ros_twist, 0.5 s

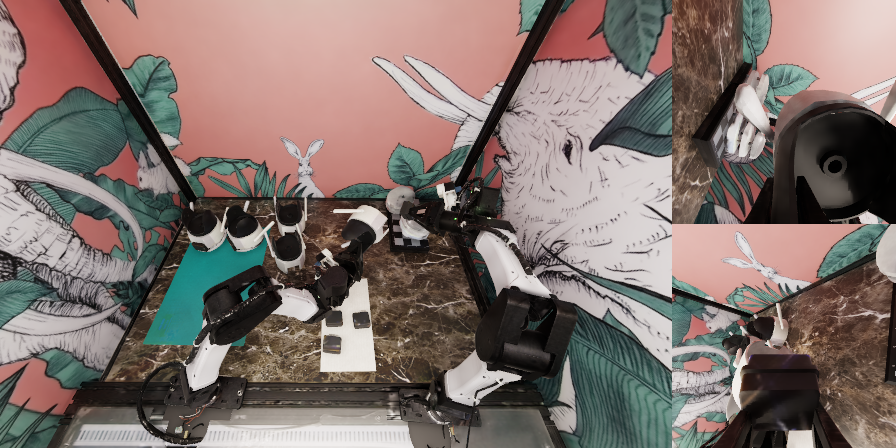R 446 -244 249, 54 74 -39, 19 -56 -81, 41. L 386 -88 143, 92 -38 -1, 12 25 96, 17. Camera -56 -34 795, 64 3 -77, 6 -100 1

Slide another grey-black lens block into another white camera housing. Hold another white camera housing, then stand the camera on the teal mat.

right_twist: {linear: {x: 0.001, y: 0.012, z: -0.002}, angular: {x: 0.00, y: 0.00, z: 0.01}}
right_gripper: {position: 0.000}
left_twist: {linear: {x: 0.000, y: -0.001, z: 0.003}, angular: {x: -0.09, y: -0.03, z: 0.01}}
left_gripper: {position: 0.000}
